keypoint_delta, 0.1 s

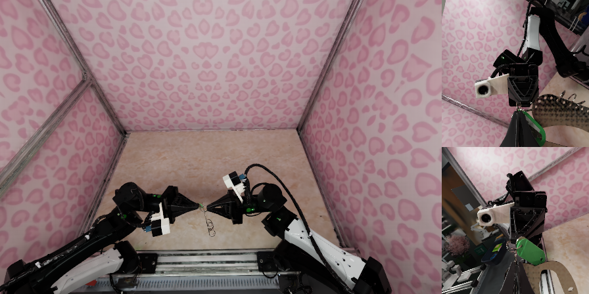R -37 569 222, -99 -9 -13, -16 54 83, 1. L -89 558 223, 99 -9 -11, 2 86 -50, 1. Camera 885, -1 77 64, 100 1 0

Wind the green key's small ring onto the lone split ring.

R497505495504495484503491476 L502500493496489481497497476
